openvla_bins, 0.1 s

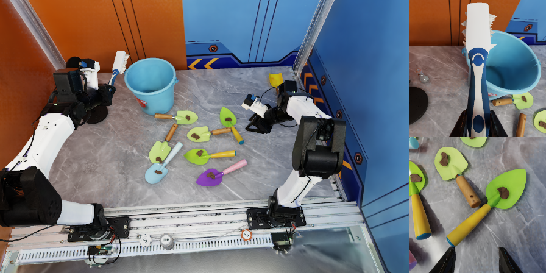R 181 -49 945, -59 21 78, 45 -72 53, 43. L -334 -165 843, 23 -42 88, 97 2 -24, 22. Camera 878, 0 -53 -85

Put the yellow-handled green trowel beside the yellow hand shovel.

121 136 126 129 124 116 122 128 128 128 128 128 128 0
